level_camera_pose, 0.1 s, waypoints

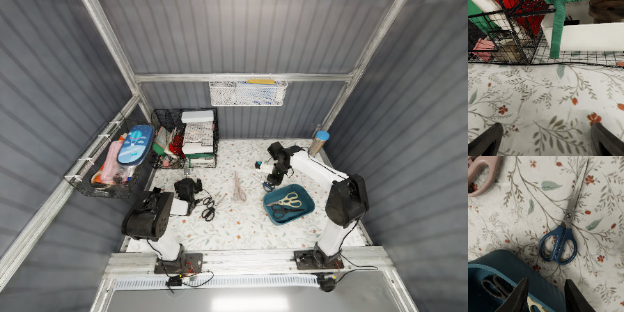R 194 700 396, -15 99 4, 46 3 89, 36. L -273 765 436, -28 47 83, 96 17 23, 90. Camera 798, -1 77 63, 100 1 0
R549675349485599504546503589036 L432691359472547583596517523090

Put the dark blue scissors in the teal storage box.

R540680361486598511565501576038
